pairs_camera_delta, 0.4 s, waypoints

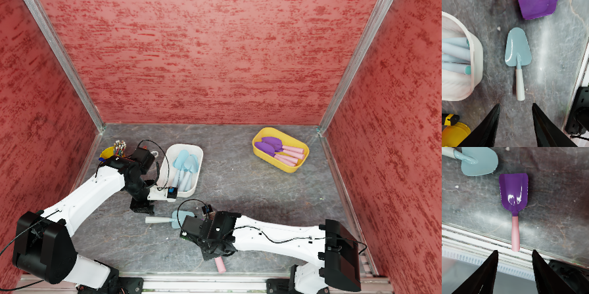R -14 316 743, -6 48 87, 94 -27 21, 48. L -240 207 829, 17 63 76, 1 77 -64, 47. Camera 892, 1 -63 -78

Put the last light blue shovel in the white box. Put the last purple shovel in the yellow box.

R: position x=-5 y=+38 z=+62 rotation rx=-0.2 ry=-0.7 rz=-0.5 grip=+1 | L: position x=+11 y=+56 z=+53 rotation rx=+0.0 ry=-2.8 rz=-3.1 grip=+1
